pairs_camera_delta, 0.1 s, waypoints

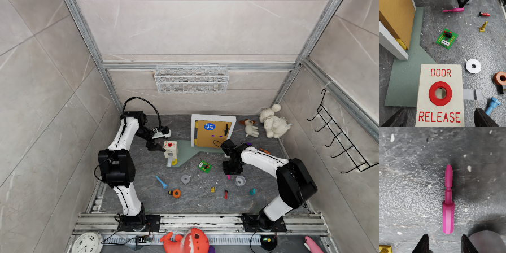R 228 267 886, -2 63 78, 100 -4 6, 36. L -136 95 828, 70 50 51, -7 77 -64, 71. Camera 901, 0 -64 -77

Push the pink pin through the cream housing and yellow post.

R: position x=+5 y=+6 z=-2 rotation rx=-1.0 ry=+1.0 rz=-1.2 grip=-1 | L: rotation rx=+0.0 ry=+0.4 rz=-0.1 grip=-1
